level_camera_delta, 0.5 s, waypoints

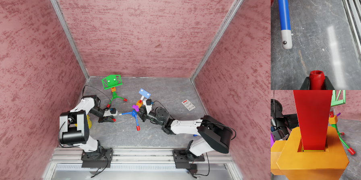R 25 662 369, -86 8 50, 49 32 81, 20. L -146 753 328, 68 72 -12, -9 -9 -99, 21. Camera 863, 2 78 63, 100 -3 0

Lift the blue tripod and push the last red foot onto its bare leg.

R500500500500500500487 L507483517490492493479
